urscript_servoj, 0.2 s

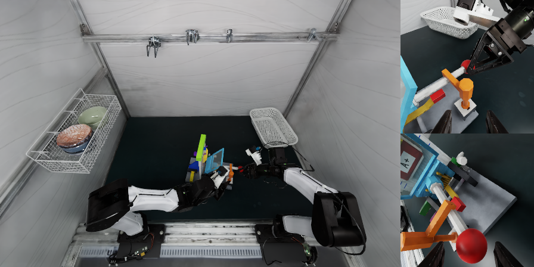R joints 3 74 34 -22 -50 -7, 258 -167 109, 29 78 -56, 49 -62 -61, 52. L joints -70 83 36 23 -17 -8, 189 -68 154, 58 -72 -38, -77 -63 1, 39. Camera -134 37 862, 65 1 -76, 0 -100 -1
servoj([0.0462, 1.2899, 0.5941, -0.3758, -0.8653, -0.1170]) # right
rq_move(115) # right
servoj([-1.2305, 1.4412, 0.6299, 0.4051, -0.3010, -0.1362]) # left
rq_move(150) # left

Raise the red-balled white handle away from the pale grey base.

servoj([0.0677, 1.3023, 0.5850, -0.3037, -0.8476, -0.0724]) # right
rq_move(114) # right
servoj([-1.2305, 1.4412, 0.6299, 0.4035, -0.3010, -0.1362]) # left
